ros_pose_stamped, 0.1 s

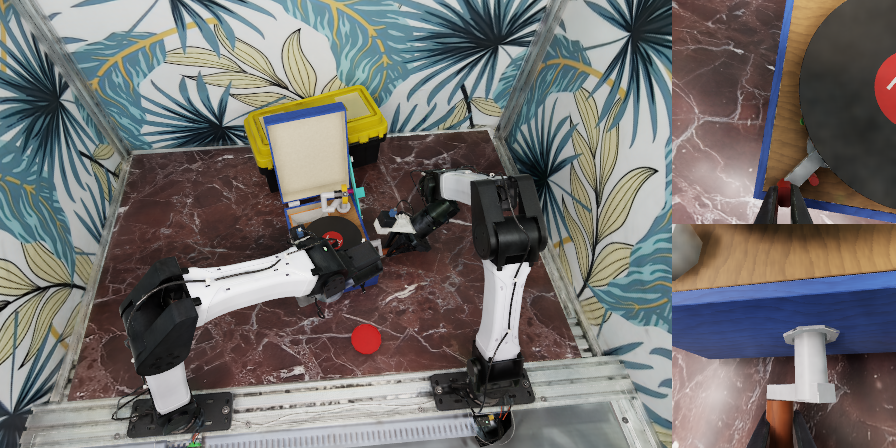R 328 -163 32, -21 69 -69, 98 17 -13, 15. L 229 27 110, 47 18 -86, 35 -94 0, 11. Camera -139 -7 882, 55 -3 -84, -8 -100 -1
right_pose: {position: {x: 0.3276, y: -0.1634, z: 0.0319}, orientation: {x: -0.612, y: -0.686, z: -0.204, w: 0.336}}
right_gripper: {position: 0.0149}
left_pose: {position: {x: 0.2288, y: 0.0273, z: 0.1099}, orientation: {x: -0.949, y: -0.174, z: -0.258, w: 0.047}}
left_gripper: {position: 0.0108}

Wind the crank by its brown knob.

right_pose: {position: {x: 0.3169, y: -0.1626, z: 0.0368}, orientation: {x: -0.613, y: -0.680, z: -0.191, w: 0.355}}
right_gripper: {position: 0.0000}
left_pose: {position: {x: 0.2205, y: 0.0300, z: 0.0933}, orientation: {x: -0.957, y: -0.163, z: -0.228, w: 0.069}}
left_gripper: {position: 0.0000}
